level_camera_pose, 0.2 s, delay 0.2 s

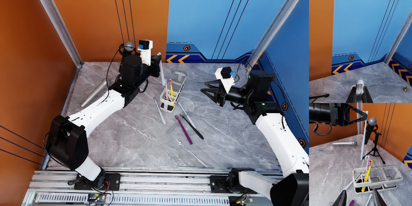R 210 550 421, -81 27 51, 53 0 85, 34. L 15 509 554, 55 9 83, 82 -23 -52, 7. Camera 849, 0 85 53, 100 0 0
R553637355419527551553500585034 L504627389555509583582477448007

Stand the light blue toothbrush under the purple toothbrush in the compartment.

L505640385554506584583476449000
